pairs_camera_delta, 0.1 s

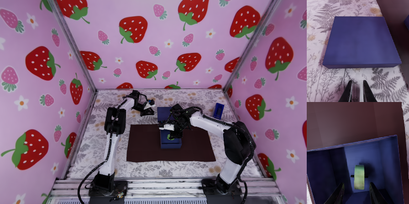R 116 206 874, -32 59 74, 15 -74 66, 40. L -6 83 1047, 82 39 42, -2 75 -66, 16. Camera 882, 0 -64 -77

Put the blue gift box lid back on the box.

R: position x=+9 y=-36 z=-25 rotation rx=+1.0 ry=-2.1 rz=+1.0 grip=+1 | L: position x=+0 y=+0 z=+0 rotation rx=+0.0 ry=-0.1 rz=+0.0
